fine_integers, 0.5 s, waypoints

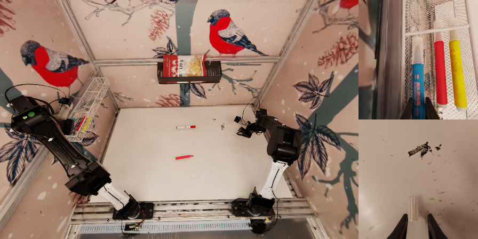R 450 -354 40, 33 39 -86, 81 -59 4, 28. L 287 566 360, 54 25 -81, -2 -95 -30, 14. Camera -116 63 881, 64 0 -77, -2 -100 -1
44996,-35439,4050,-25356,-13055,-7203,2776,28743,56626,36001,-27335,1471,-7908,1419

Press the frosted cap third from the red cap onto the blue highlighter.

45198,-35441,4354,-25356,-13128,-7230,2790,35077,56479,34204,-27316,1454,-7874,0
